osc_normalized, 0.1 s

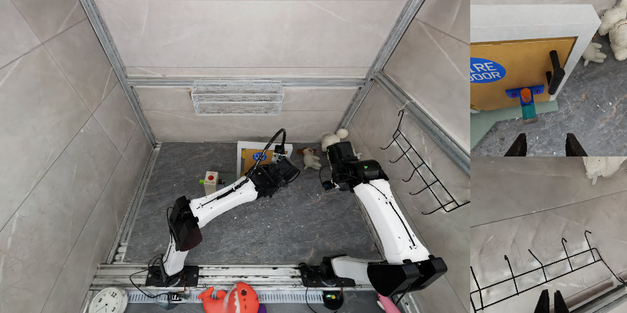R 267 -406 332, 36 -79 -50, 93 23 30, 7. L 334 -110 266, 74 -28 -62, -28 -95 10, 33. Camera -120 63 901, 64 0 -77, 0 -100 0

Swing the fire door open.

[-0.011, -0.059, -0.012, 0.051, -0.034, -0.075, 0.87, 0.068, -0.048, 0.012, -0.007, -0.016, 0.006, 0.32]
